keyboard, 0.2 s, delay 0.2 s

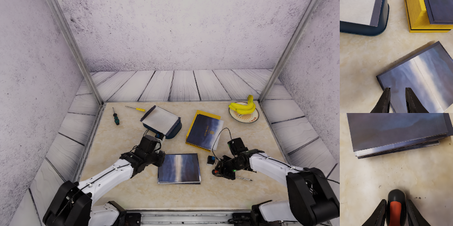R 228 851 347, -47 88 9, 20 1 98, 29. L -56 775 408, 41 75 52, 87 -15 -47, 20. Camera 880, -1 75 66, 100 2 0

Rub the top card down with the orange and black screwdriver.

R> f1 x29 L> a28 r4 w26 k4 q10 l18 z30
